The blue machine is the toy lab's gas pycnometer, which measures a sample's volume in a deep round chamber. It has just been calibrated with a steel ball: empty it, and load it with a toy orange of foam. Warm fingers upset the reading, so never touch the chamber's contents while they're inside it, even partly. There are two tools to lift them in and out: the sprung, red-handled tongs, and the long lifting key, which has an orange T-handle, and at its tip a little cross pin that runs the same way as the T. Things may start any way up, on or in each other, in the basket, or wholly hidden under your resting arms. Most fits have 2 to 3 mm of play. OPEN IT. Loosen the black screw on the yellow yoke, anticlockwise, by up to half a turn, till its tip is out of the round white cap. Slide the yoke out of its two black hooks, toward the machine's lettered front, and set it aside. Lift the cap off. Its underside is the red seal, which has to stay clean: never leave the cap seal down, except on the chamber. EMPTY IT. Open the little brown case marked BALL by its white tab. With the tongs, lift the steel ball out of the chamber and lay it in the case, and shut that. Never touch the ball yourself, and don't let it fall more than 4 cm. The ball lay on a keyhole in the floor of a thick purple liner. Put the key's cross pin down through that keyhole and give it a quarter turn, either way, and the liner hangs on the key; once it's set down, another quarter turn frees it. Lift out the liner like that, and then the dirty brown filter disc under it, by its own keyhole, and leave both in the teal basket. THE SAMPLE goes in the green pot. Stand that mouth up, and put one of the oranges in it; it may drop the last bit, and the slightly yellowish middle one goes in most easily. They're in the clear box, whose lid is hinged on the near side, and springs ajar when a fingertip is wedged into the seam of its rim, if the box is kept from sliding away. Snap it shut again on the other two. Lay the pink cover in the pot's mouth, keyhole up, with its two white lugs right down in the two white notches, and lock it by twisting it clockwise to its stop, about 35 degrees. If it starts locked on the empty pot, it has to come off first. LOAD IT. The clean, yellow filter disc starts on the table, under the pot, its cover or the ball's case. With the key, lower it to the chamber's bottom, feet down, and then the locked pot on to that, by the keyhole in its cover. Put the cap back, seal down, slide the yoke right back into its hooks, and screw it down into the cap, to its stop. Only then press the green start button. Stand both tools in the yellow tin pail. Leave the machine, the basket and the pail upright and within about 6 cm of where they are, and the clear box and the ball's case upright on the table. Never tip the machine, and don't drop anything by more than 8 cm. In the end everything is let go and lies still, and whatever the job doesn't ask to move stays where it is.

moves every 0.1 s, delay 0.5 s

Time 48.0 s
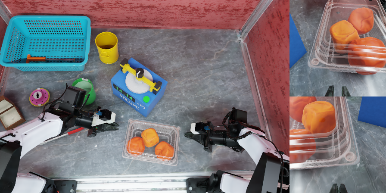C567 R550700297417552520523500597000 L485695303589544488488497401007

R492499501501499502500 L514501501
R493499501 L512502499498501500500
R495499500 L511503497497500500500
R496499500 L511504497496500501500
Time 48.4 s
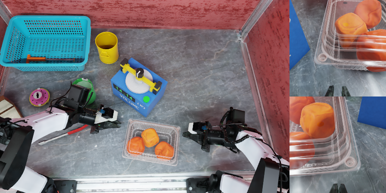C567 R547700297417552520524500597000 L488699306589543488486501401007

R497499500 L509505498497500501500
R497499500 L507506498497500502500
R497499499 L504506499497499502500
R497499499 L503505499497499502500
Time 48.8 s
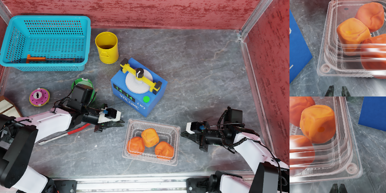C567 R546700297417552520523499597000 L491698306590542488485504401007

R498499499 L503506500498499502500
L502506499498499502500
L502506499
L502505499
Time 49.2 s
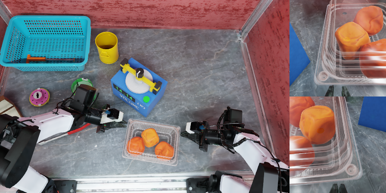C567 R546700297417551520523499597000 L493698305590541487484503401007

L501505499
L501505499
L501505498
L501505498
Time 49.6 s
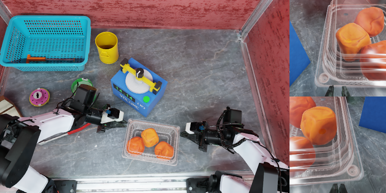C567 R546700297416551520523499597000 L493698306590541487485502401007

L501505498
L501505498
L501505498
L501505498
L498505499
L496505500
L494505500
L493505501
L494505501
L495503501
R502503500 L496499502
R502503500 L497497503
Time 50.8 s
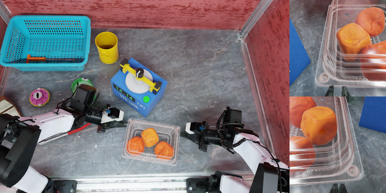C567 R546700297416550520523499597000 L493698306590541487485501401007

R502503500 L499497502
R502503501 L501496502
R502503501 L503496502
R502503501 L504496502
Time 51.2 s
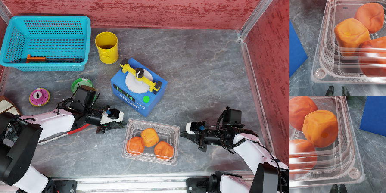C567 R545699297415549520522499597000 L492700305589542486485499401007

R502503501 L503496503
R502503501 L504496502
R502502501 L503496501
R501502500 L503496501
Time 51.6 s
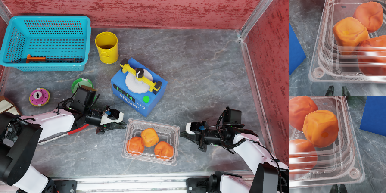C567 R545699297415549520522499597000 L492700305589543486485499401007

R500500500500500501500 L503495500500501499500
R499498500 L504494500500501498500
R497496500500499503500 L506492498501502497500
R495495499500499505500 L507490498501503496500
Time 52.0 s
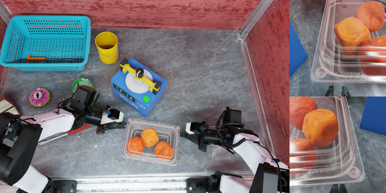C567 R545699297416550520522499597000 L492700305589543486485500401007

R495494499501499505500 L507490498501503496500
R495494499501498505500 L508489497502504495500
R495494499501498505500 L508489497502504495500
R495494499500499505500 L508489497502503495500
R495494499500499505500 L508490497501503495500
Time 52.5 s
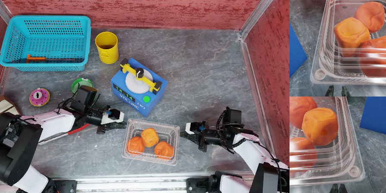C567 R545699297416550520523499597000 L492700305589543486485500401007

R495494499501499505500 L507490497501504496500
R495494499501499505500 L507490496501504496500
R495494499501499505500 L507490496501504496500
R496495499500499504500 L507490496501504496500
R496496499500499503500 L507491496501504496500
R496496499500499503500 L506491497501503496500
R497496499500499503500 L506491497501503496500
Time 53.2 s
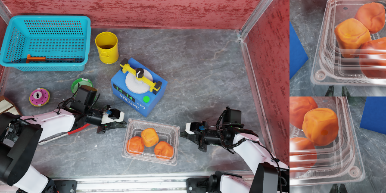C567 R545699297415550520522499597000 L493700305589543487485500401007

R496496499500499503500 L506491497501503496500
R496496499500499503500 L506491497501503496500
R496496499500499503500 L506491497501504496500
R497496499500499503500 L506491497501504496500
